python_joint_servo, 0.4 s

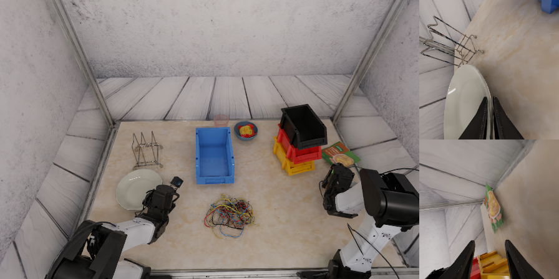R joints -11 105 26 57 20 97, 389 -442 63, 79 -51 -34, -29 19 -94, 51. L joints -21 76 15 20 -28 29, 307 274 51, 80 20 -57, -28 -71 -64, 8. Camera -140 88 867, 66 -1 -75, -2 -100 0
right.servo_j([-0.187, 1.828, 0.450, 1.003, 0.352, 1.694])
right.gripper.move(0.051)
left.servo_j([-0.363, 1.322, 0.265, 0.350, -0.490, 0.512])
left.gripper.move(0.008)

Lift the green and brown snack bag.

right.servo_j([-0.233, 2.041, 0.495, 1.196, 0.309, 1.670])
right.gripper.move(0.052)
left.servo_j([-0.365, 1.485, 0.223, 0.538, -0.475, 0.542])
left.gripper.move(0.000)
